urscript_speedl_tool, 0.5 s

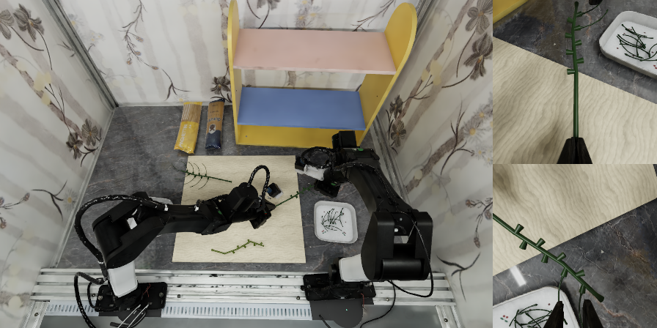R 212 792 419, -24 95 21, 43 -9 90, 16. L 62 836 366, 72 59 35, 44 1 -90, 4. Camera 894, -2 84 54, 100 3 0

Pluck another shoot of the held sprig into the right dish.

speedl(in_tool([0.000, 0.001, -0.002, -0.01, 0.01, -0.01]), a=5) # right
rq_move(210) # right
speedl(in_tool([0.000, 0.000, 0.000, 0.00, 0.00, 0.00]), a=5) # left
rq_move(255) # left
